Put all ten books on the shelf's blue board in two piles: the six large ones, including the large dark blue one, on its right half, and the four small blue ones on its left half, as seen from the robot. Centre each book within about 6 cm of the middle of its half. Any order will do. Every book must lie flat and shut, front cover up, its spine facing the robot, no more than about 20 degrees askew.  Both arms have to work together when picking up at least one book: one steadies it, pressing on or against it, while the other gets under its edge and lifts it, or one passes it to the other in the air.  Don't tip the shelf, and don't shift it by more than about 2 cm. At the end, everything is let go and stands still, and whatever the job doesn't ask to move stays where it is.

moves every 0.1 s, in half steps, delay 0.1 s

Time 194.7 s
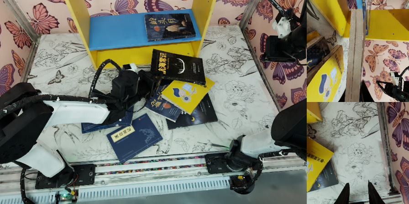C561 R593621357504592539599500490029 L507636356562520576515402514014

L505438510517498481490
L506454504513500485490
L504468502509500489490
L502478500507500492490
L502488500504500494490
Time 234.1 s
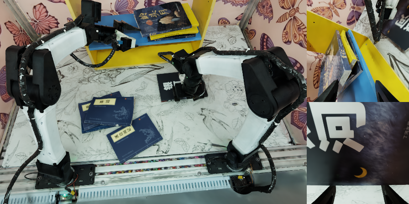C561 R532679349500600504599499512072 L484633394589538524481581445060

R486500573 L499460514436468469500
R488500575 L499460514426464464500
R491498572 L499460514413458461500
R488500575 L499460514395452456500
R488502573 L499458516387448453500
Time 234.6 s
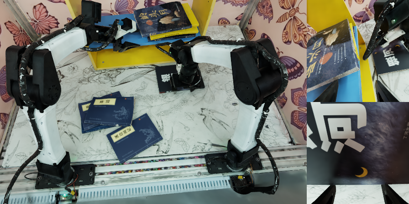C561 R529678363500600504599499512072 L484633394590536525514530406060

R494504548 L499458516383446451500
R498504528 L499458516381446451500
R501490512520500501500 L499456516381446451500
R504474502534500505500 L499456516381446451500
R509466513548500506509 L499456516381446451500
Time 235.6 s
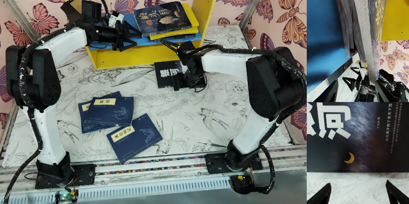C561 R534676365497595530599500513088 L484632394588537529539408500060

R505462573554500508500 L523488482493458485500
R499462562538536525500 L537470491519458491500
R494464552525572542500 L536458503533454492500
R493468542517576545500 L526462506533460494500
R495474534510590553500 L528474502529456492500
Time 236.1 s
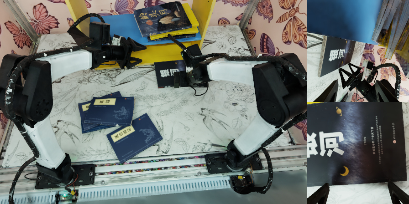C561 R535674372494588547599510494093 L491641381580542543533410527060

R498476530508602559500 L528488498527452494500
R498476528506592553500 L520474503531458494500
R500478526506600557500 L528454506537456491500
R500478526505608563500 L527442510541450489500
R500478526506594555500 L519440513539454487500
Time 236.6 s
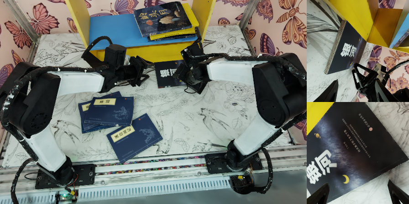C561 R535673373495588547579533448093 L497653372568548555533413536060

R500478524506600557500 L526448506537454487500
R500476526503606562500 L526450504537450485500
R500476524506594555500 L517448511535454487500
R498488530507564539500 L524458502531452486500
R495500534508538523500 L524468500529448486500
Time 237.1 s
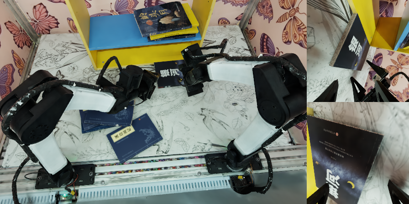C561 R536673373496588547522546414093 L504658363553546571528411536060

R495502536509522513500 L516476505527452486500
R498504530509514509500 L514490505523456488500
R498502526508510505500 L507488515523460486500
R498502524508506503500 L507488519523462484500
R498502522506506502500 L506472523523472484500
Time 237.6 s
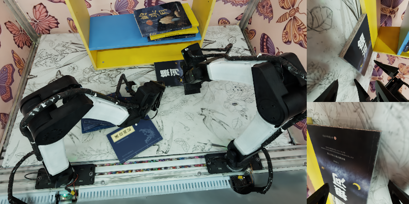C561 R536673375495587548514549414093 L507665358538545581524411538060

R498502522506506502500 L510466527523480482500
R501504518506504500500 L510462533521484482500
R500500500500500500500 L500500500500500500500
L500500500500500500500
L502490502
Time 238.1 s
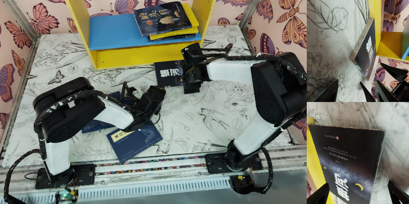C561 R535673376494587550513550414093 L507669357532545583523411540060

L504488504
L504488504
L494444504506500496480
L482402503506502496480
L466364524511506491479
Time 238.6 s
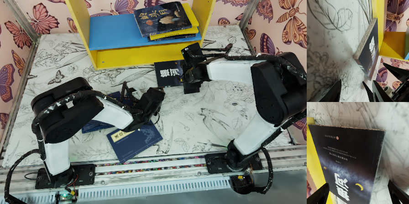C561 R535673376494587550513550414093 L506669355532548582525413542045

L456344549517510485488
L436366571519514487485
L432390575519520493490
L436394573521526494485
L444382572523530490490
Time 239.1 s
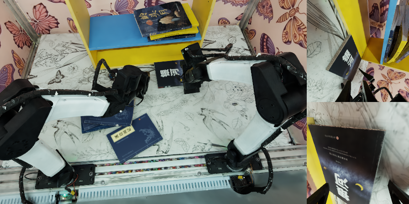C561 R535673376494587550513550414093 L490647367538544581520410539014

L454370579527532486486
L461358587533532484490
L481374593535530487500
L495398592533528488500
L505424593531526490500
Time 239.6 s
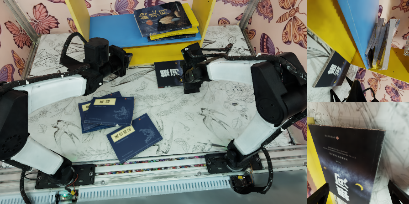C561 R535673376494587550513550414093 L477633382550537579517407533000

L507442593527524492500
L505440589529520494500
L508432581531516494500
L509432571533512494500
L506436553530510496500
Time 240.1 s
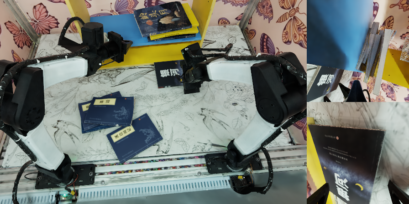C561 R535673376494587550513550414093 L477634395558535574516406531000

L506440549528506496500
L509438547528504498500
L508436549530504498500
L507440547528502498500
L507442545528502498500
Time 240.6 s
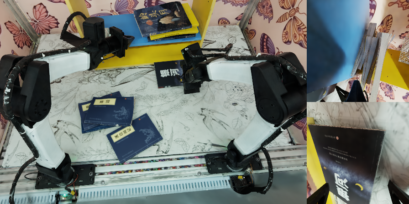C561 R535673376494587550512550414093 L479633400561533572515406530000

L505442544528502498500
L505442544528502498500
L503442540526500498500
L499442534526500498500
L498442530526500498500
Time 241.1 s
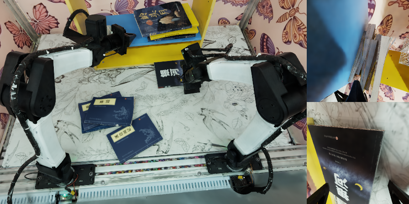C561 R535673376494587549512550414093 L480633404561533572515406530000

L498442528526500498500
L498442528528500498500
L498442528528500498500
L498446524526500498500
L499456518522500498500
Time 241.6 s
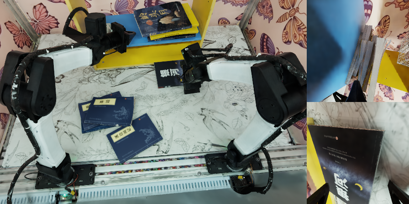C561 R535673376494587549512550414093 L480631405561530573515405527000

L501466512518500499500
L501478508512500499500
L502486504506500498500
L502492502
hold
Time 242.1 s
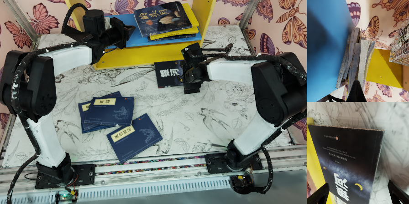C561 R535673376494587549512550414093 L480626407562523575515403518000

hold
hold
hold
L508500505496500502500
L515498509494500504500
L521502514494500504500
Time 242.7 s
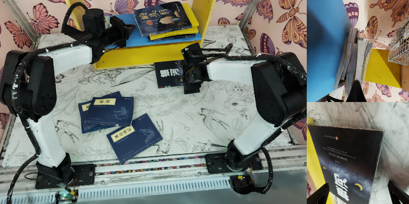C561 R535673376494587549512550414093 L480625408562522575515403517000

L521514512492498503500
L523524512490498505500
L525528512490498505500
L523522514490498503500
L521522514490496503500
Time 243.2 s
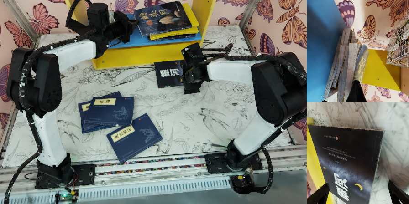C561 R535673376494587549512550414093 L484623412562522575515402516000

L516522507490496503500
L516520505490496503500
L514522505490496503500
L514522507492498501500
L516522507492498501500
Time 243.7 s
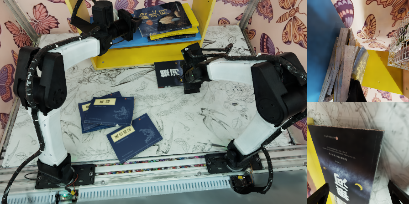C561 R535673376494587549512550414093 L487623415562523575516403516000

L516522507490498501500
L518522507490498503500
L514524503490496503500
L510524499490496503500
L506526496490496503500
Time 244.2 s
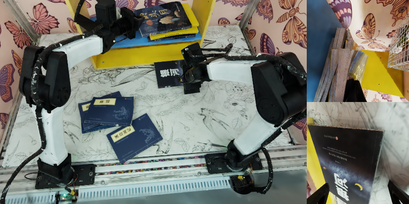C561 R535673376494587549512550414093 L489623417562522575515402516000

L504526496490498503500
L504524496490498503500
L504526494490498503500
L504524494490498501500
L504524494492498501500
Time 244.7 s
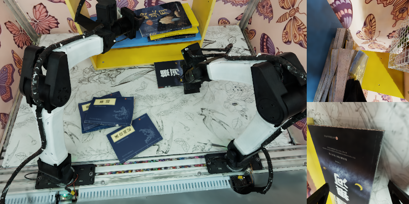C561 R535673376494587549512550414093 L489623417562523575515403517000

L502522494492500501500
L502522494494500504500
L502522494494502504500
L502522494494502504500
L502520494494502504500
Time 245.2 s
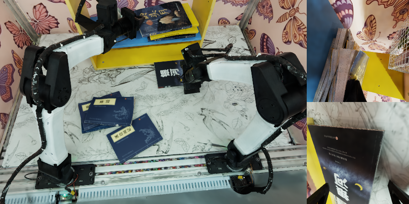C561 R535673376494587549512550414093 L489623417561523576515403518000

L500518496
L500518496
L500518496
L500518496
L500518496
L500518496
L500516496
L500516496
L500516496
L500516496
L500516496
L500516496
L500516496
L500516496
L497502492
L491488489
L472488472
L457490461
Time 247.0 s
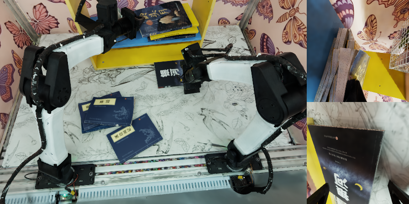C561 R535673376494587549512550414093 L489623417561525576517403518000

L457490465
L458492471
L453494480
L451496482502496496500
L457490489504496496500
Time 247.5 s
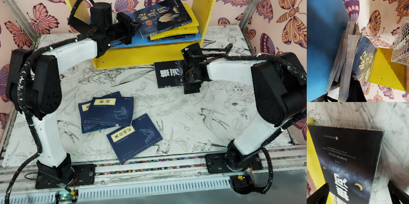C561 R535673376494587549512550414093 L484626408562529573519404523000

L468484500508496495500
L478464504515496493500
L487444511523498490500
L489434515527498488500
L491436515527498488500
